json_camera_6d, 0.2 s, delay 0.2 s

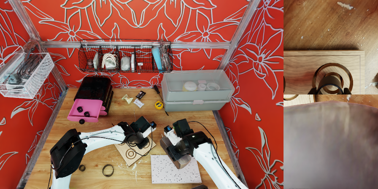R 170 286 750, -12 48 87, 85 -40 34, 65. L 13 265 854, 33 41 85, 60 60 -53, 29. Camera 877, -1 -66 -75
{"right": {"position": [0.170, 0.286, 0.750], "rotation": [-0.510, -0.779, 0.365, 0.852, -0.398, 0.341], "gripper": 0.065}, "left": {"position": [0.013, 0.265, 0.854], "rotation": [0.726, -0.686, 0.050, 0.602, 0.598, -0.530], "gripper": 0.029}}

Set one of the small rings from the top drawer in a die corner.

{"right": {"position": [0.170, 0.286, 0.750], "rotation": [-0.510, -0.779, 0.365, 0.852, -0.398, 0.341], "gripper": 0.024}, "left": {"position": [0.013, 0.273, 0.860], "rotation": [0.728, -0.683, 0.053, 0.600, 0.598, -0.531], "gripper": 0.024}}
